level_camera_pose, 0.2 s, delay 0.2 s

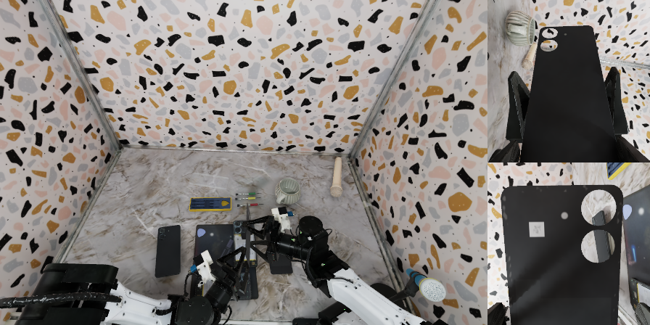R 37 652 310, -91 22 34, 19 98 -11, 104. L 19 644 240, 56 -2 83, -18 -98 10, 78. Camera 831, 2 74 68, 100 -3 0
R509663328409522534519598489104 L505661310556498583482402510078

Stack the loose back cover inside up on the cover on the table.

R509661328408521534519598490105 L505661310556498583482402510067
